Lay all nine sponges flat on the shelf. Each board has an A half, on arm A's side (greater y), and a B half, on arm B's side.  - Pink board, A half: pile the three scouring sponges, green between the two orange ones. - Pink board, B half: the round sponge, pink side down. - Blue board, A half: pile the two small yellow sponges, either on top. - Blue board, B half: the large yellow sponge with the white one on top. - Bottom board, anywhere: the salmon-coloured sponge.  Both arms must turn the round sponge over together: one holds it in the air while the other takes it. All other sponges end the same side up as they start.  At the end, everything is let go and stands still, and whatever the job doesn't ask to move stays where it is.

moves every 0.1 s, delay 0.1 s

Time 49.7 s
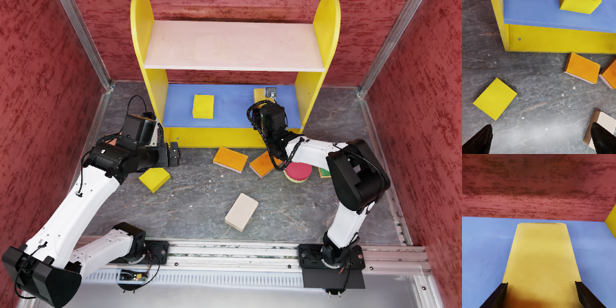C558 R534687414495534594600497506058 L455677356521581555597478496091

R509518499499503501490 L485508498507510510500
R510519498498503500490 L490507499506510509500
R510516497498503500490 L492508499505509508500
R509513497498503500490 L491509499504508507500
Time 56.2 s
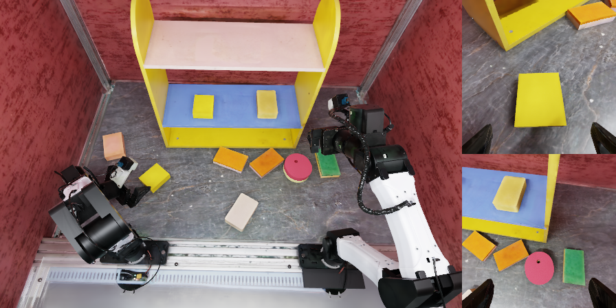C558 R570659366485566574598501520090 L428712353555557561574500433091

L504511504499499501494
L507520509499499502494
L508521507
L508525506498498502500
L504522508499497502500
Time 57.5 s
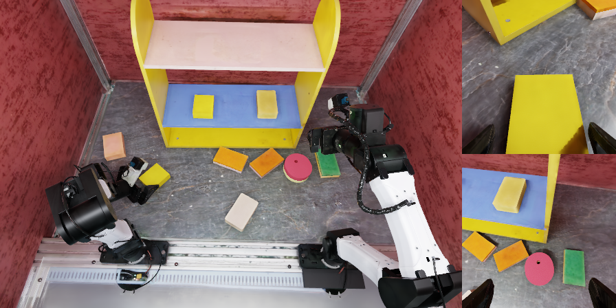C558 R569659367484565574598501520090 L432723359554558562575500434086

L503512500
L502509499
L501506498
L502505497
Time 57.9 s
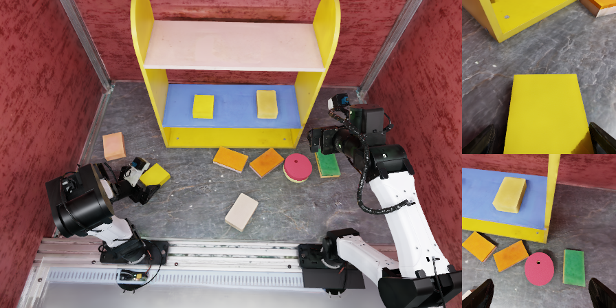C558 R569659367484565574598501520090 L433726360553558562576500435086

L502506496
L503506496
L502505496
L501503498
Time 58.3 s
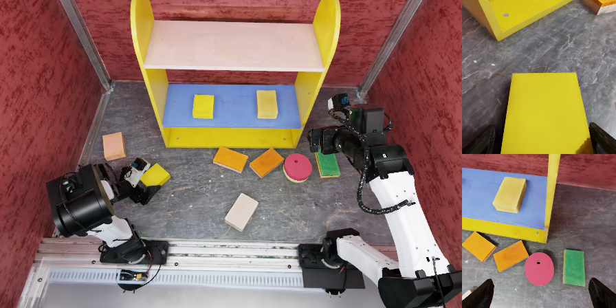C558 R569659367484565574598501520090 L433726360553559562576501435086

hold
hold
hold
hold
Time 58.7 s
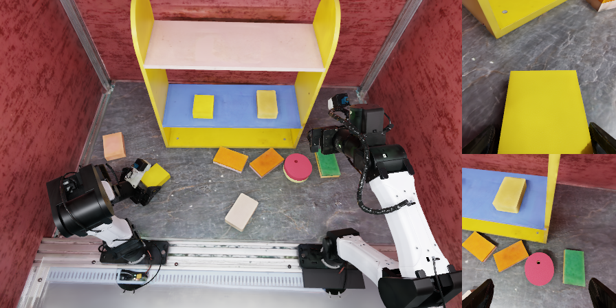C558 R569659367484565574598501520090 L433727360552559562576501435086

L500499500500501500493
L500499500500500500493
L500499500500500500486
L500499500500500500486
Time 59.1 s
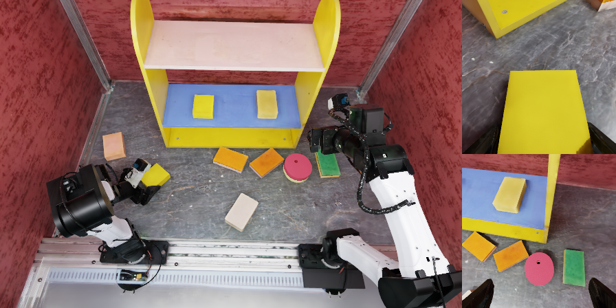C558 R569659367484565574598501520090 L433727360552559562576501435077

L500499500500500500486
L500499500500500500486
L501483500500500500486
L501468500500500500486
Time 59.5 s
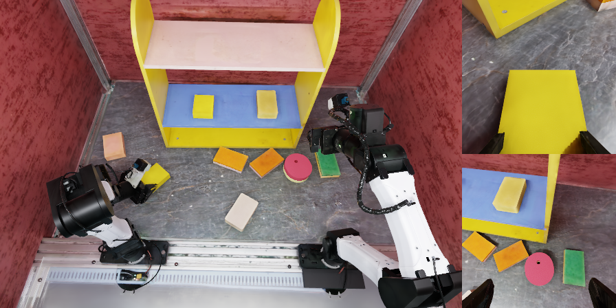C558 R569659367484565574598501520090 L433727360552559561576501435059

L507449507499497500493
L514441511496494500493
L527445514491489498493
L531452517488483496490
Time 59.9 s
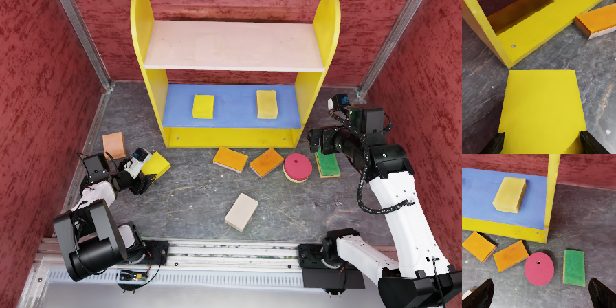C558 R569659367484565574598501520090 L436712362550558564575508434059

L530461521487477496490
L525465525489472497490
L516470526493471498490
L508473525497472499490
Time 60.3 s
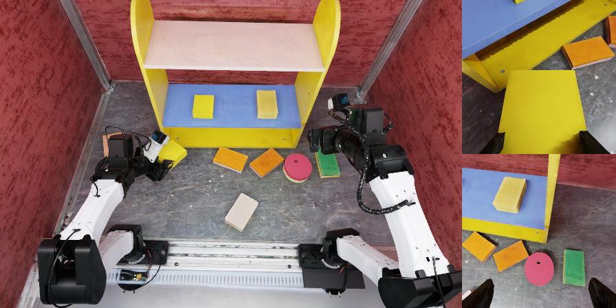C558 R569659367484565574598501520090 L451698366547563562579502439059

L503477525499474499490
L504477525501477499490
L507475525503479499490
L510472525505481499490
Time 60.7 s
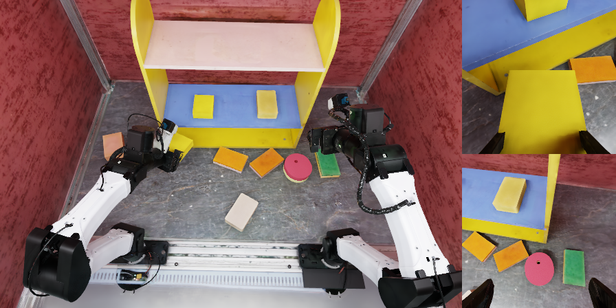C558 R569659367484565574598501520090 L459692371534567566590499456059

L511471525506481499490
L511471525506481499490
L512472524506481499490
L511473524507481499490
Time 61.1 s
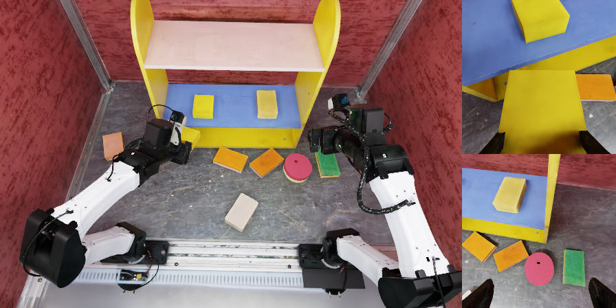C558 R569659367484565574598501520090 L466687375526566570594500466059

L513473523507481499490
L512474522508481499490
L508476520507483498490
L505478518507484498490
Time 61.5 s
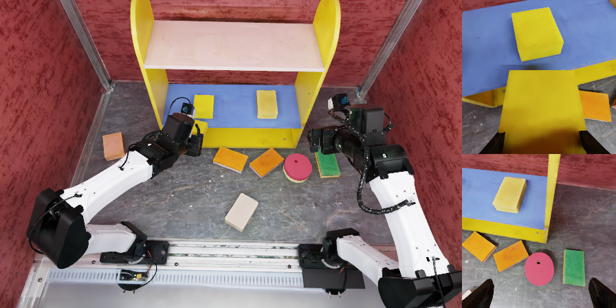C558 R569659367484565574598501520090 L473683379517565574597501477058

L503480516507486499490
L504481515507487499490
L505483514506489499490
L503484513506490499490
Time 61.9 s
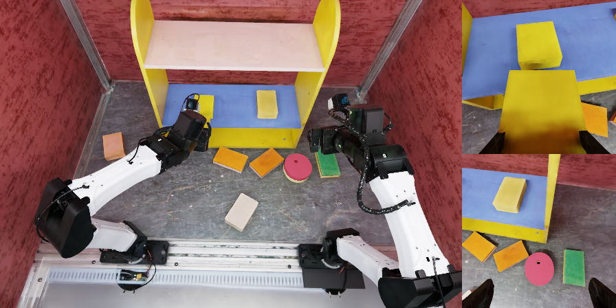C558 R569659367484565574598501520090 L476680381510563577599501486058

L503484513506491499490
L503484512506491499490
L504484512506491499490
L502485511505493499490
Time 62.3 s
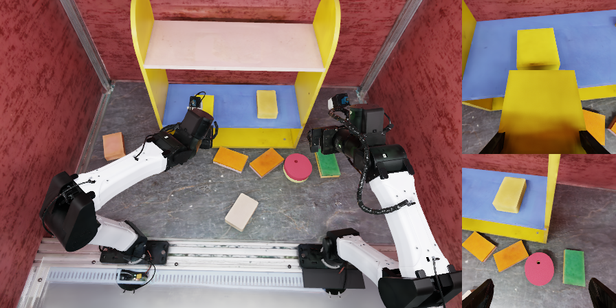C558 R569659367484565574598501520090 L478679383506562579600501491058

L499487509505494499490
L497488508505495500490
L498489508505495500490
L498489508504496500490
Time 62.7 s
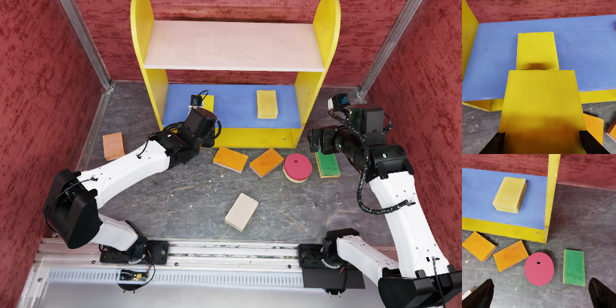C558 R569659367484565574598501520090 L479678383505561579600501494058

L499489508504496500490
L499491507504497499490
L498494504503498500490
L499497503
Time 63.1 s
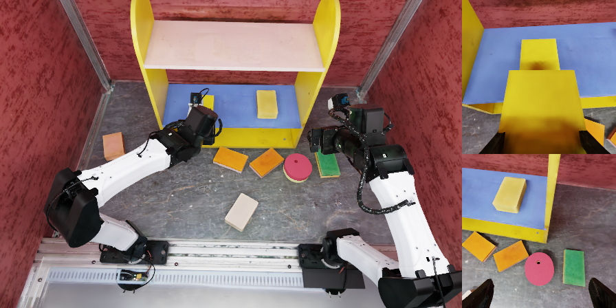C558 R569659367484565574598501520090 L478676385502559581600501496058

L501497502
L501498502
L502498501
hold
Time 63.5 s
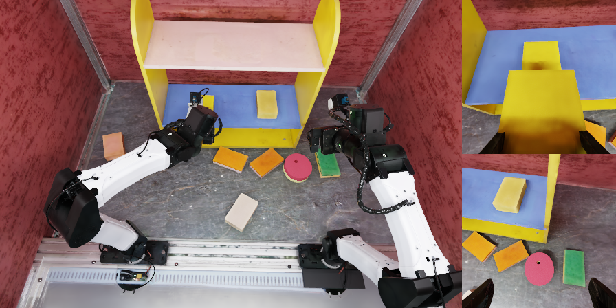C558 R569659367484565574598501520090 L478676385501558581600501497058

hold
hold
hold
L500501507
L501501514
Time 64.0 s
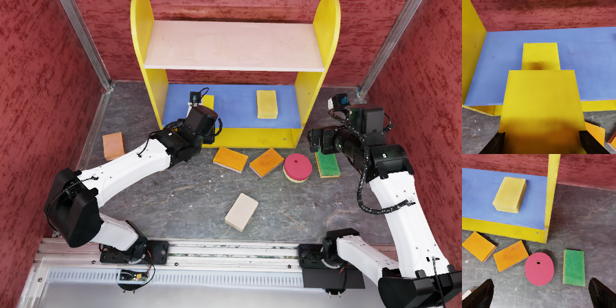C558 R569659367484565574598501520090 L478675385502558582600501497058

L502501520
L501500523
L501500525
L502500527
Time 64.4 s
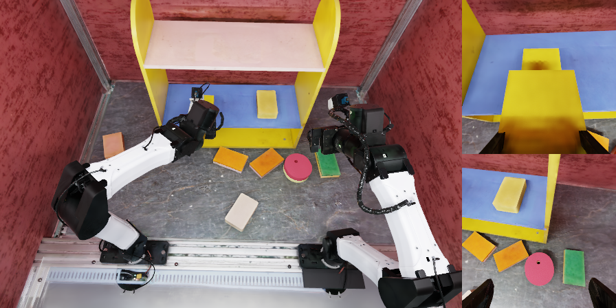C558 R569659367484565574598501520090 L478676391500558582600501499058

L504500529500503499490
L504501529500503499490
L504500527500503499490
L504500525500503499490
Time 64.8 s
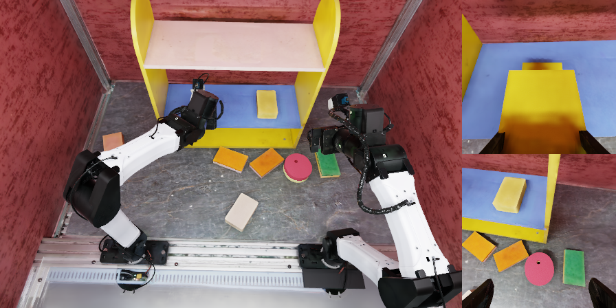C558 R569659367484565574598501520090 L478677399500558582600501500058

L504499522500504499490
L503499519500504499490
L503500517499503499490
L503500516499503500490
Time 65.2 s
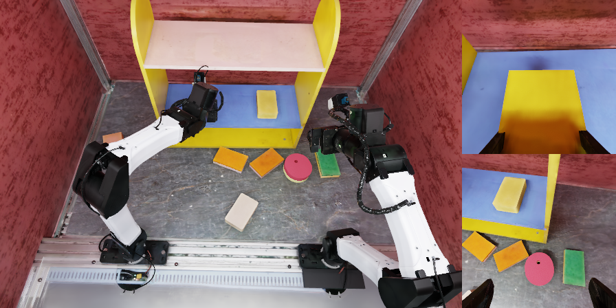C558 R569659367484565574598501520090 L479677407500558582600501499058

L503502513499503500490
L501505509499503500490
L500508506
L501508504
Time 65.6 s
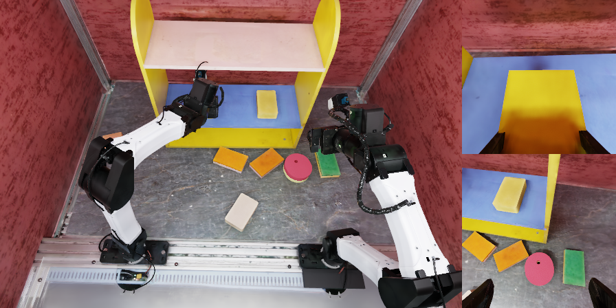C558 R569659367484565574598501520090 L479678411500558582600501499058

L501507502
L501510501
L500514500
L500516499498502501490
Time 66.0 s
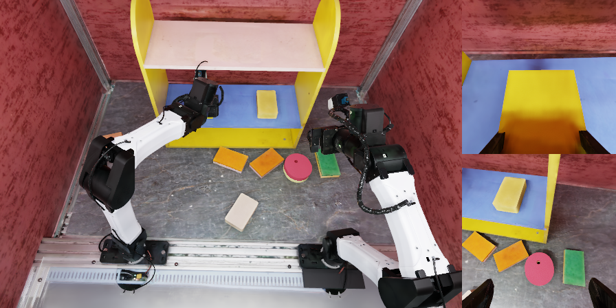C558 R569659367484565574598501520090 L480677412501556583600500499058

L499519498497502501490
L499519498497502501490
L499517498497502501490
L499515498497502501490
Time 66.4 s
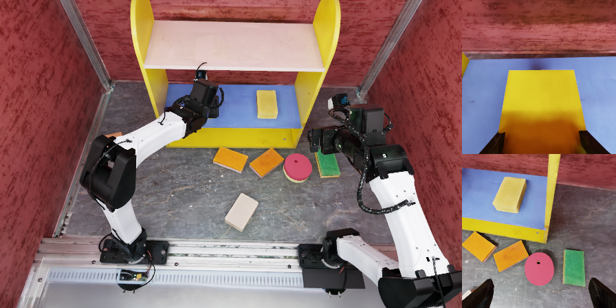C558 R569659367484565574598501520090 L480679412501556583600499499058

L499513498497502501490
L499513497497502501490
L498513497497502501490
L498511498497502501490
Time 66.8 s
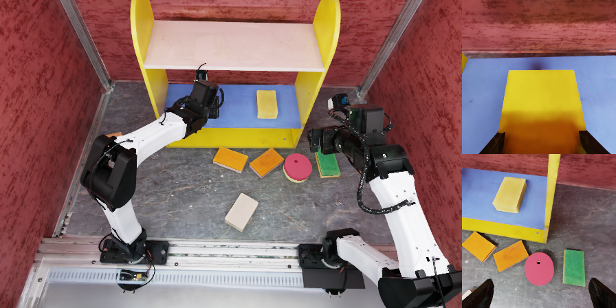C558 R569659367484565574598501520090 L480680412502557582600500498058

L499507499
L500502500
hold
hold
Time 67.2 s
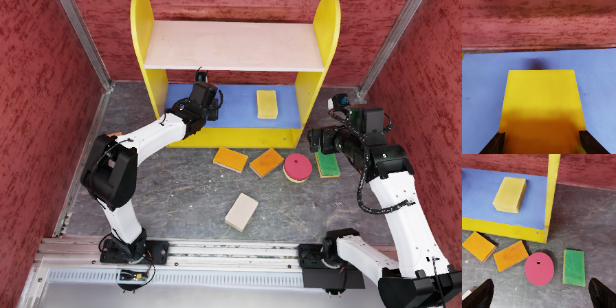C558 R569659367484565574598501520090 L480682412503558581600500497058

hold
hold
R492509496496503501500 L499500499500500500534
R485518493492505501500 L499500499500500500534
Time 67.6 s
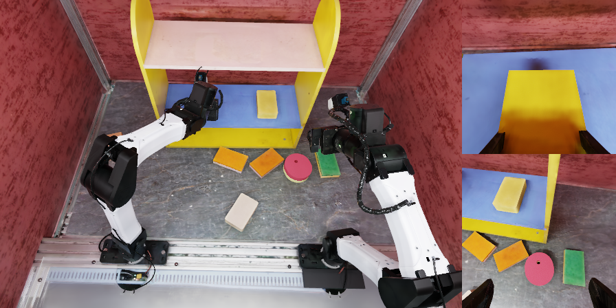C558 R569659367485565574598501520090 L480683412503558581600500497064

R478528489487509502500 L499500499500500500522
R480537487484514503500
R486536488484515502500 L500498500
R488537486485517502500 L500495489
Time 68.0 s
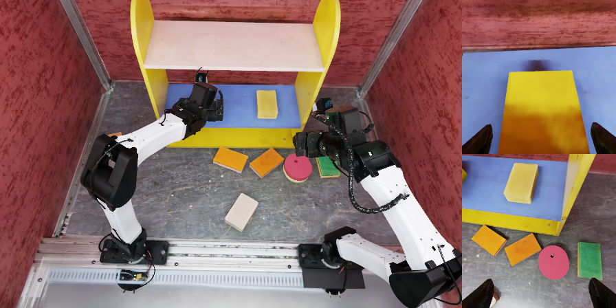C558 R559665364484572567598505518090 L480683412503559581600500497091

R487536486485518501500 L500492478
R487535485486518501500 L500488472
R486536484486518500500 L498476467503499499500
R486536482486519500500 L496470465504499498500
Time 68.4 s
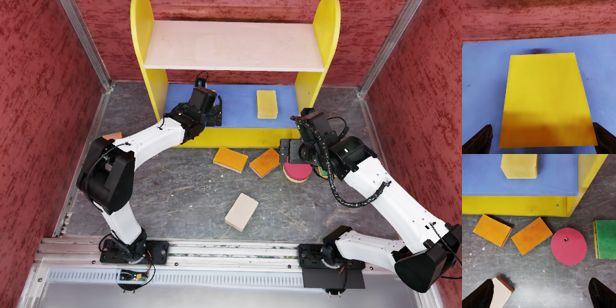C558 R552674361488580559599509508090 L479685408502561579600502496091

R485536481486519499500 L491473463503498499500
R485536481487519499500 L485471465502499499500
R486534481488519498500 L481469467502500500500
R485532480488519498500 L478467468501501500500
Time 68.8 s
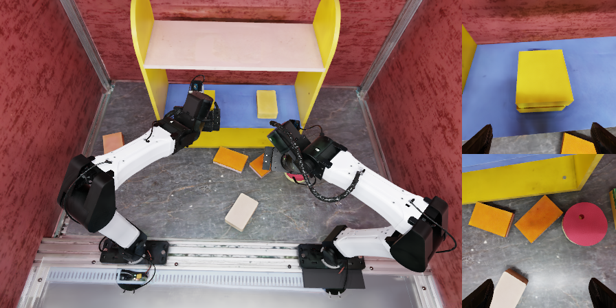C558 R542685355494588548599510493090 L478676397506557582600500493091

R494522486492515498500 L484478476
R493520486493515498500 L483479478500502501500
R489518485493515499500 L480481478499503502500
R483525481491515498500 L476475475500504502500
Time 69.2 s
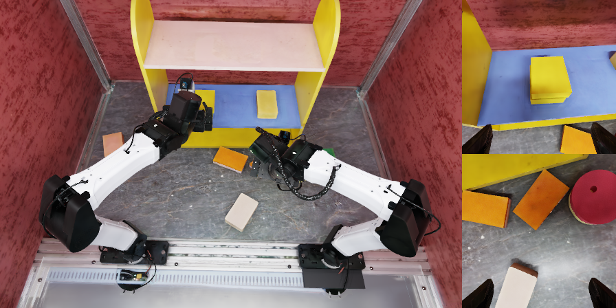C558 R536693351499592540598510481090 L474667391508554584600498492091

R489518485493512497500 L482478479501504501500
R489517485492513498500 L483476479501505501500
R486517483492514499500 L482477479500506501500
R481523479490515498500 L478472477501506501500
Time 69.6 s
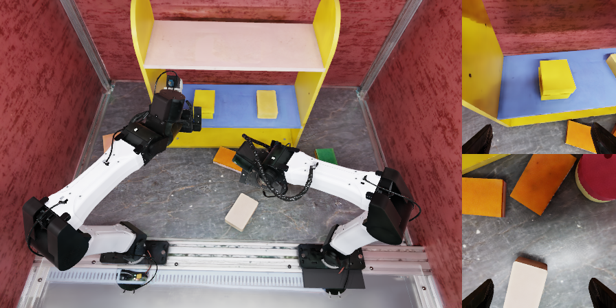C558 R528701347503594533595507469090 L466659385510552585599498489091

R488520481491511497500 L484473481502505500500
R488519481491512498500 L486467480504506500500
R485519480492513498500 L485465480504507500500
R480523478491514498500 L480461477504507500500
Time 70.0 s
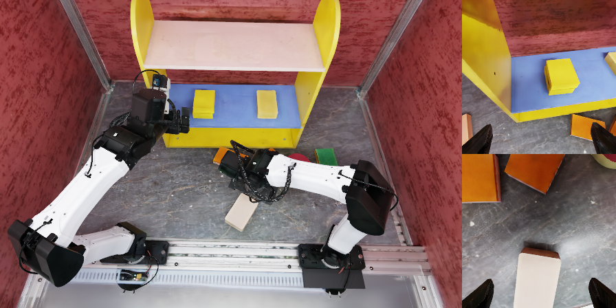C558 R521707342506597525591505459090 L459653380513551585599499486091

R487519481492511497500 L486466480504506499500
R497510488494509497500 L490467479505506500500
R505501494497506498500 L492472480504506500500
R507499496498504497500 L489473481503505500500
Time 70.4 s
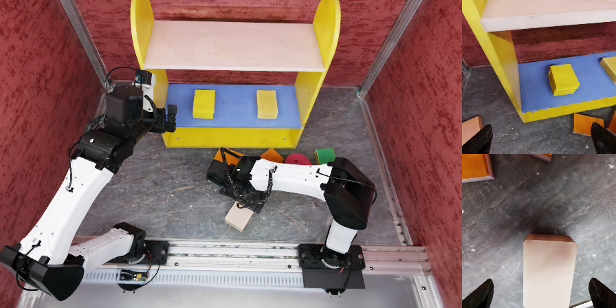C558 R515713337507598519588503452090 L453644375516547587598499483091

R508500496498502496500 L489472482504505500500
R509500496498502496500 L493474483504505499500
R509500497498501496500 L496479485503505500500
R508500497498501496500 L498481487503504500500
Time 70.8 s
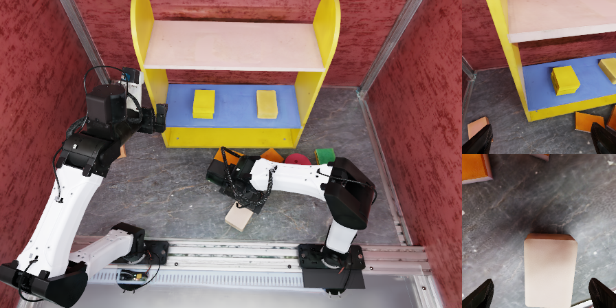C558 R515713337507598519587504450090 L449639372517545588598500481091

R505499498498500497500 L498482488503504499500
R503500499 L498482489503503499500
R502501500 L498482489503503499500
R502502500 L499481489504503499500
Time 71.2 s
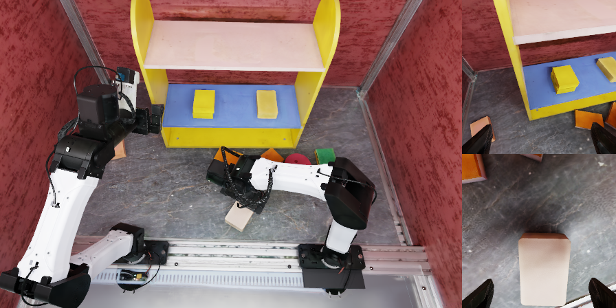C558 R516712336509598517586501449090 L447637370518545588598500480091

R501502501 L499482490504503499500
L500484491504502499500
L501485493503502499500
L502487494503502499500
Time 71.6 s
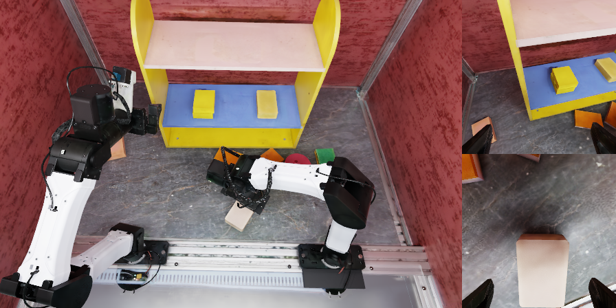C558 R517713336511598517586499449090 L446635368519544588598500478091

L501487494503502499500
L501487495503501499500
L501488495503501499500
L501489495
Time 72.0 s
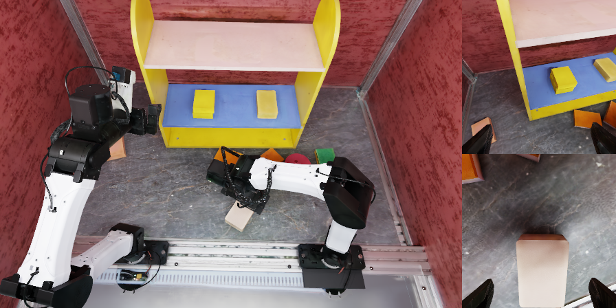C558 R517713336511598517586499449090 L446634368520543588597500478091

L501493496
L501497498
hold
hold
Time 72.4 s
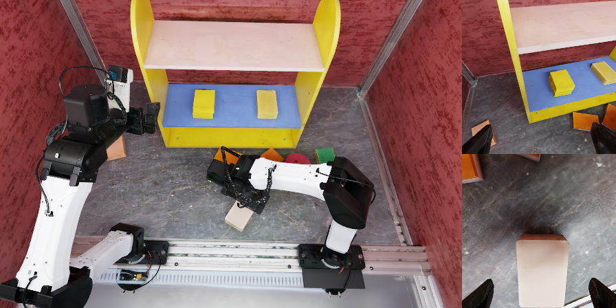C558 R517713336511598517586499449090 L446631367521541589597500477091

hold
R501511502501501500494
R502522504501501500494
R504522504
R504523504
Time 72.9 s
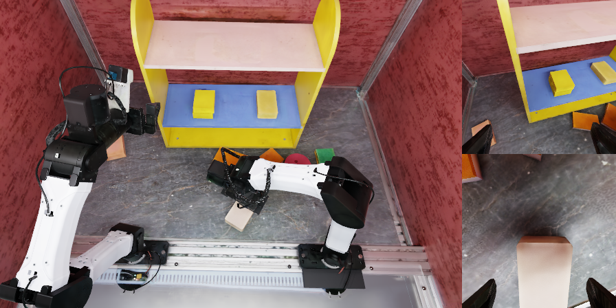C558 R517716337511598517586499449085 L446631367521541589597500477091

R501519504
R501520504
R502519503
R502516503
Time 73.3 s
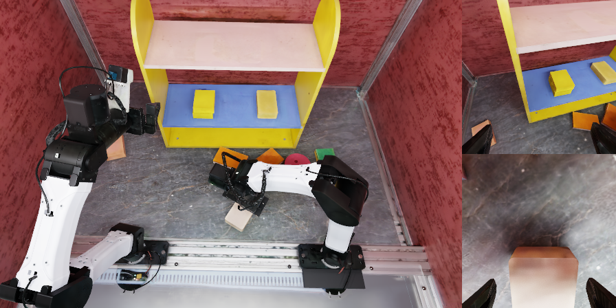C558 R518722338511598517586499449085 L446631367521541589597500477091

R501511503
R502510502
R502510501
R504512501
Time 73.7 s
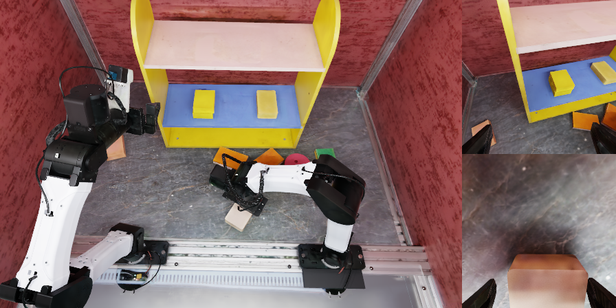C558 R517725339510598517586500449085 L446631367521541589597500477091

R504512501
R504509501
R503506500
R503503500
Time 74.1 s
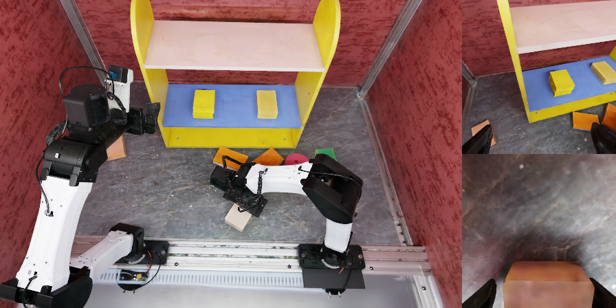C558 R518728339510598517586500449085 L446631367521541589597500477091

R504503499
R504503499
R504503499
R504502499
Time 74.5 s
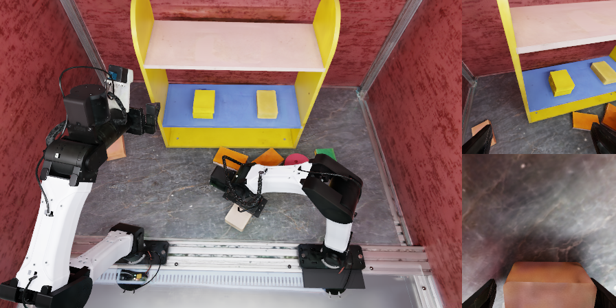C558 R518728339510598517586500449085 L446631367521541589597500477091

R502501499
R501501500
hold
hold
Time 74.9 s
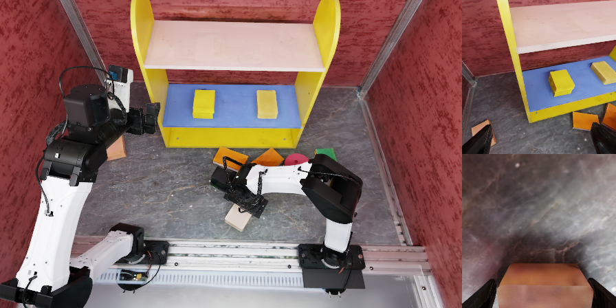C558 R518729339510598517586500449085 L446631367521541589597500477091

R501500500501500500493 L513508498501503501500
R501499500501500500493 L525516496503505502500
R501499500501500500486 L524518497503504502500
R499498501501500500486 L519518499504501502500
R499498501501500500486 L516513501506498501500
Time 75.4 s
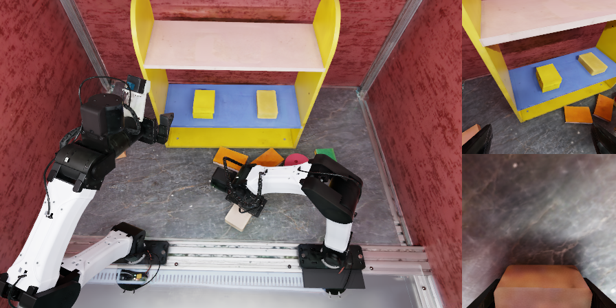C558 R519729339511598517586499449071 L455636364529542586595503467091

R499498501501500500486 L521516500506499500500
R499498500501500501486 L523518499506500500500
R499485501500500501486 L521516500507499500500
R499472502500501501493 L521515500507499500500
